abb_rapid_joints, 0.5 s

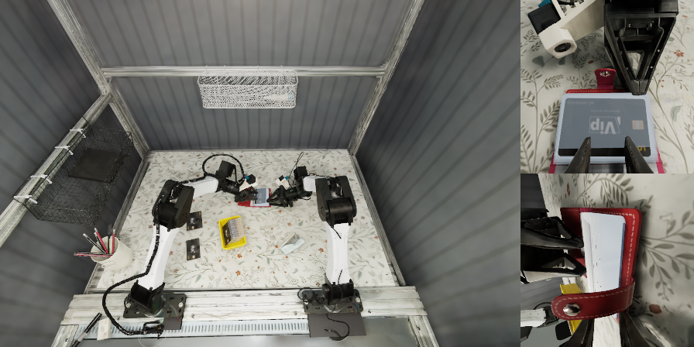R joints 6 129 80 -30 -57 14, 405 -113 22, 0 85 -53, -2 -53 -85, 20. L joints -24 142 101 -17 53 52, 441 -41 24, -5 -86 -51, -100 5 1, 32. Camera -124 -59 886, 63 -1 -78, -2 -100 -1
T_ROB_R: MoveAbsJ [6.3,129.2,80.3,-29.7,-57.4,13.6], vmax, fine, tool0;
T_ROB_R: g_MoveTo 19.9;
T_ROB_L: MoveAbsJ [-24.1,141.9,100.7,-16.6,53.5,51.6], vmax, fine, tool0;
T_ROB_L: g_MoveTo 31.9;

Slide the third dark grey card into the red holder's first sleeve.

T_ROB_R: MoveAbsJ [4.5,129.6,79.2,-30.9,-59.0,10.7], vmax, fine, tool0;
T_ROB_R: g_MoveTo 0.0;
T_ROB_L: MoveAbsJ [-23.6,141.8,99.3,-15.3,53.3,51.2], vmax, fine, tool0;
T_ROB_L: g_MoveTo 32.2;
